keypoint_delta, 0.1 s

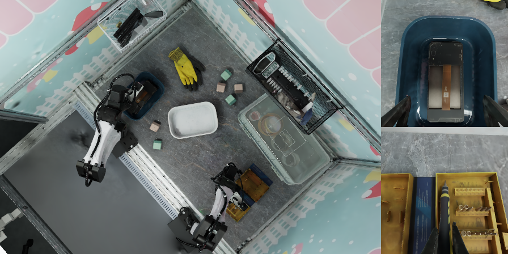R 231 1473 -279, 48 74 -47, -70 0 -71, 16. L -264 1403 223, 36 84 42, 76 0 -65, 84. Camera 1517, 0 100 5, 100 0 0

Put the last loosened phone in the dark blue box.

R500507499491508502498507508 L500500500500500500500500500
